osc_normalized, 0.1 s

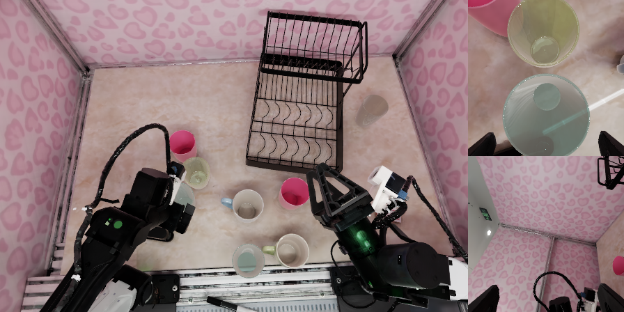R 181 -97 383, 88 46 15, 21 -8 -98, 90. L 203 205 125, 38 -19 -90, -45 -89 0, 90. Camera 27 52 860, 38 -1 -93, -4 -100 -1

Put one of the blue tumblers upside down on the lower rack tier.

[0.000, 0.000, 0.000, 0.000, 0.000, 0.000, -1.00, 0.018, -0.008, -0.035, 0.002, -0.006, -0.001, -1.00]
